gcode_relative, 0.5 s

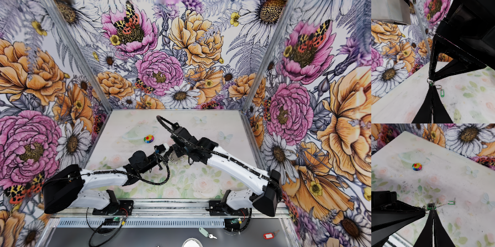R 245 -48 250, 62 32 -72, 50 -86 4, 2. L 236 -19 232, 59 -81 4, -78 -58 -25, 2. Camera -149 -83 875, 65 1 -76, 0 -100 0

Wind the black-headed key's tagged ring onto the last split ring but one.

T1 G91 G1 X0.0 Y-0.1 Z0.1 A0.1 B-0.2 C-0.2 S0.0
T2 G91 G1 X0.2 Y-0.3 Z0.3 A0.0 B0.4 C-0.4 S0.0
